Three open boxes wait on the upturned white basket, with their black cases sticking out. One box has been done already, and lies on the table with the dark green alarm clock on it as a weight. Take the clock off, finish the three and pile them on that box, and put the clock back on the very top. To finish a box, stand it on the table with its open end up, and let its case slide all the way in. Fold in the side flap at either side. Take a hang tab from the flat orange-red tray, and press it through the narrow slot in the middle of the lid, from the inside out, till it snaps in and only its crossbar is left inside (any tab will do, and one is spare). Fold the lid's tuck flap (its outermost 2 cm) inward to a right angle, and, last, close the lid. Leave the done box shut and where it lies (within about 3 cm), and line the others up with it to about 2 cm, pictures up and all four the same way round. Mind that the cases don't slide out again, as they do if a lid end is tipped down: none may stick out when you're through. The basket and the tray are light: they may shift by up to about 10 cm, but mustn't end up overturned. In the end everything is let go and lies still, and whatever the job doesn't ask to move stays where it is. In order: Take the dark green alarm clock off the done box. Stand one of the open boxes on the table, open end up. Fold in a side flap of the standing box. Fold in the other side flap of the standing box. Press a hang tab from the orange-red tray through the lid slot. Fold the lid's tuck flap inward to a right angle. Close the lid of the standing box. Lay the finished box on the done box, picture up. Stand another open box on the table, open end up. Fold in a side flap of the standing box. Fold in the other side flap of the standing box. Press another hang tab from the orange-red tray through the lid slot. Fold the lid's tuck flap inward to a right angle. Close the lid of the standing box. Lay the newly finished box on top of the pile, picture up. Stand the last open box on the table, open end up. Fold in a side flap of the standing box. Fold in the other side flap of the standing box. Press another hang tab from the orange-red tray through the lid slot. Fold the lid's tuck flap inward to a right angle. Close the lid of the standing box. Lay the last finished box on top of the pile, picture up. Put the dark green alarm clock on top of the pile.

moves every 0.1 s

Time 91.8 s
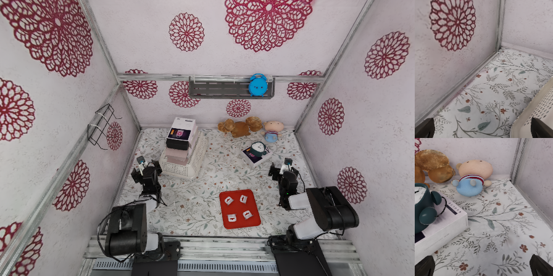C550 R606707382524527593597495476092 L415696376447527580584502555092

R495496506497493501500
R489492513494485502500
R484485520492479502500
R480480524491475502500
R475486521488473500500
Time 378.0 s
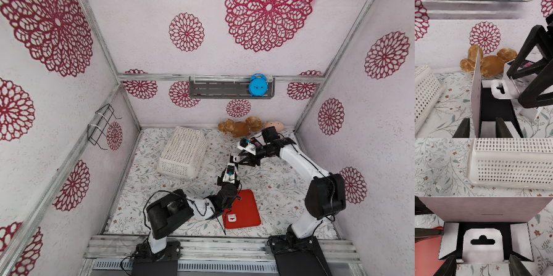C550 R542684377424564511517503598050 L529686367518507598598500481023

R492505504 L500500500500500500488
R492506505 L500500500500500500489
R494507505501502498500 L500501500500500500491
R496506505501502498500 L500501500500500500493
R497504505502502498500 L500502500500500500495
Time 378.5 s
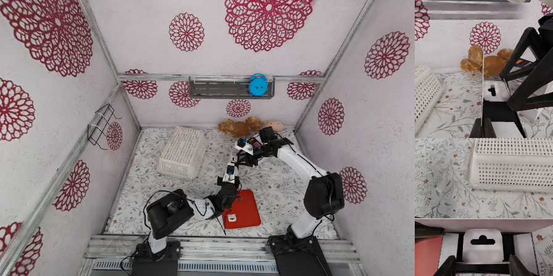C550 R539685378424564511517504598050 L529685367518507598598500482002

R498502505502502498500 L500503499
R499501504502502498500 L500504499
R500500504502502498500 L500504499
R500498505502502498500 L500504499
R500498505503502498500 L500504499500500501504
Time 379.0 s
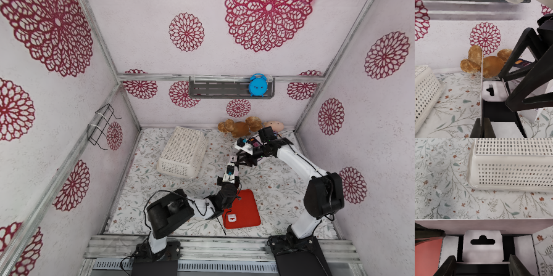C550 R539684378424564511518504598050 L529685367518506598598500482002

R500499504503501498500 L500504499
R500500504502501498500 L500504499
R500500504502501498500 L500504499
R500500503502501498500 L500504499
R500500503 L500504499
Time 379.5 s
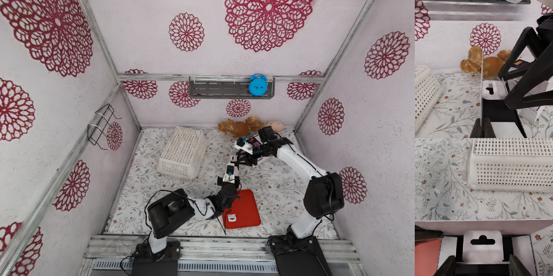C550 R539684378425565512518504598050 L529685367518506598598499482002

R500500502 L500504499
R500499502 L499503500
L499503500
L499503500
L500503499
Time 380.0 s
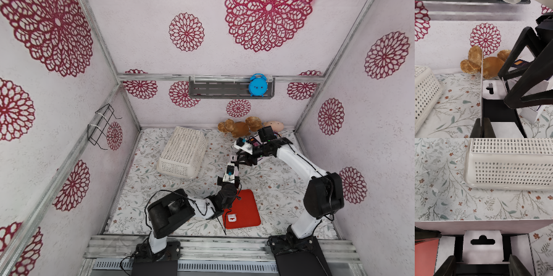C550 R539684379425565513519503598050 L529685367518506598598500482002

L499503499
L499503499
R495500501 L499502500
R491500502
R489500502
R488501503
R490501504
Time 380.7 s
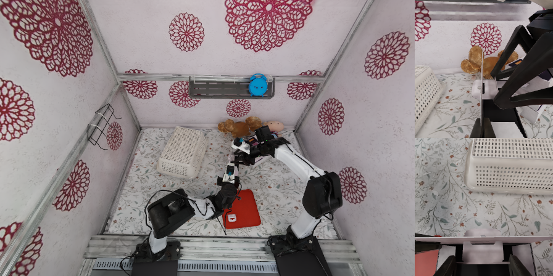C550 R535684379425565513518502598050 L529685367518506598598500482002

R490501504
R493501504
R493501503 L499501500498501496500
R493501503 L498501500498501491500
R494501503 L498501499497501490500
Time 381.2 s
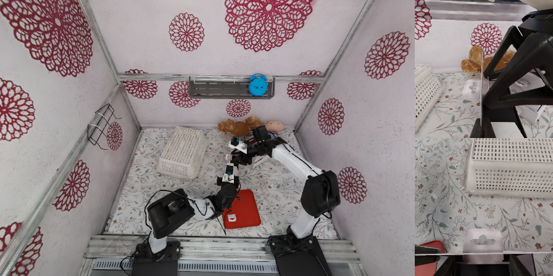C550 R532684380425565513519502598050 L529686367517506598598496483002

R495501503 L499501499497501487500
R497501503 L499501499496501485500
R498500502 L499501499497502488500
R499500502 L500501499498502492500
L501501499498502495500
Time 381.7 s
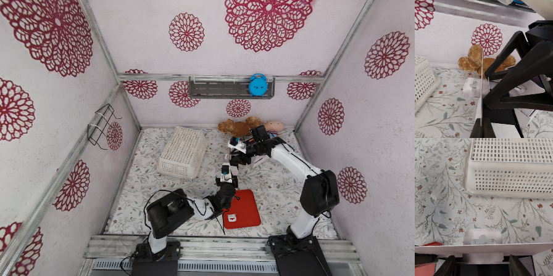C550 R532684380426565513519502598050 L528686368518505598597483484002

L501501499498502497500
hold
L502501499
L502501499
L502501499
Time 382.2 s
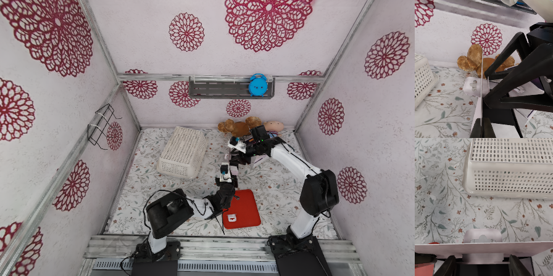C550 R531684380425565513519502598050 L528686368518506598597480483002

hold
hold
hold
hold
hold
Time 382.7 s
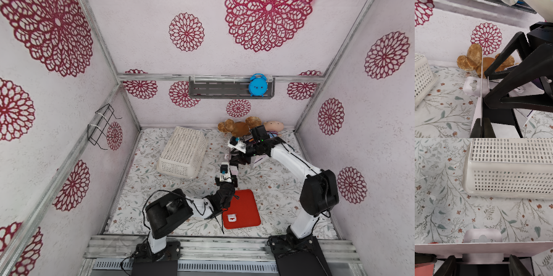C550 R531684380425565513519502598050 L528686368519506598597480483002

R500500499500500500520
R500500499500500500520
R500500499500500500514
hold
hold
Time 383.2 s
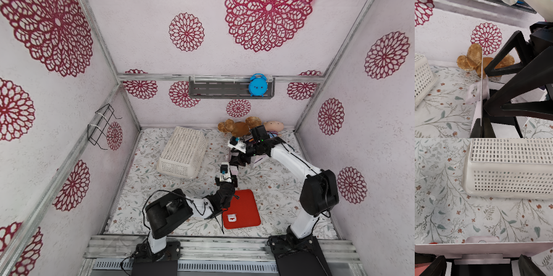C550 R531684380425565513519502598069 L528686368519506598597480483002

hold
R506494503500499500509
R512487507500499500509
R526487507500499500505
R539493504
R533504496497498499494
